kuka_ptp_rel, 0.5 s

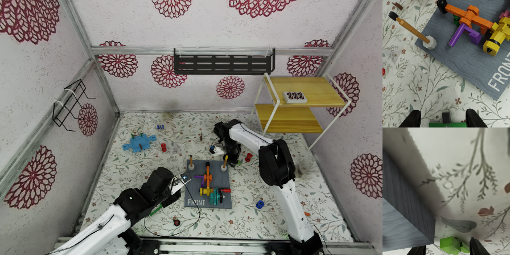R joints 28 142 118 -79 9 -40, 388 -129 17, -10 -25 -96, 93 -36 0, 47. L joints -39 50 33 -33 -5 25, 210 154 139, 56 -34 -75, -78 -52 -35, 43. Camera -74 76 833, 65 2 -76, 2 -100 -1

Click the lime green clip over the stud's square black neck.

R: PTP_REL {A1 -0.04, A2 0.21, A3 0.35, A4 0.03, A5 0.00, A6 -0.04}
R: GRIP(0.0)
L: GRIP(42.7)
